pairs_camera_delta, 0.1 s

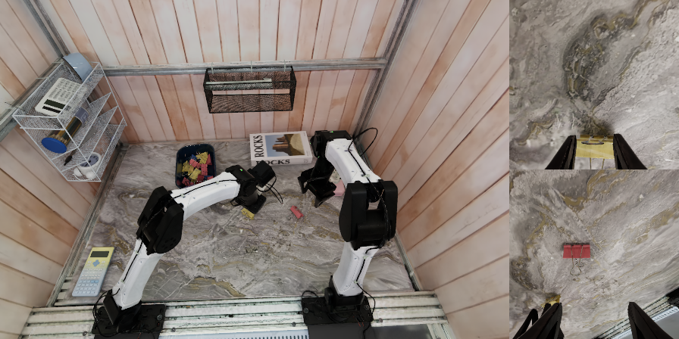R 193 95 850, -12 71 69, 53 64 -56, 62. L -11 131 933, 8 39 92, 81 52 -29, 33. Camera 857, -2 -64 -77

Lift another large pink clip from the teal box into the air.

R: position x=+0 y=+0 z=+0 rotation rx=-0.1 ry=+0.0 rz=+0.0 grip=+1 | L: position x=-16 y=-28 z=-27 rotation rx=+0.5 ry=+1.4 rz=+2.6 grip=+1
